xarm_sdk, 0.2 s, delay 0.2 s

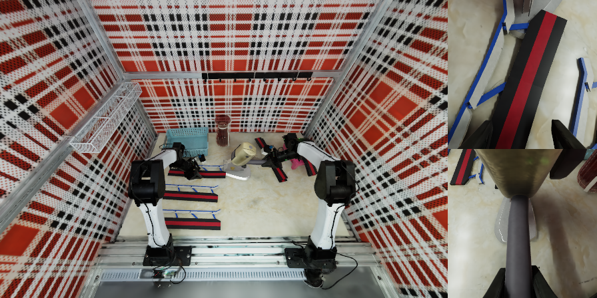R 426 -158 107, 5 77 -64, 100 -8 -1, 24. L 402 215 35, 7 -59 -80, -95 -27 12, 61. Camera -43 58 798, 64 1 -77, 1 -100 0
right.set_servo_cartesian([425.6, -158.1, 106.8, -178.8, -50.2, 84.6])
right.set_gripper_position(232)
left.set_servo_cartesian([401.7, 214.6, 35.1, 171.6, -35.7, -69.0])
left.set_gripper_position(599)

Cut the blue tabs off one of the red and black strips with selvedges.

right.set_servo_cartesian([425.7, -157.3, 110.8, -179.2, -51.2, 85.0])
right.set_gripper_position(0)
left.set_servo_cartesian([413.3, 288.0, 42.9, 174.5, -26.3, -51.4])
left.set_gripper_position(606)
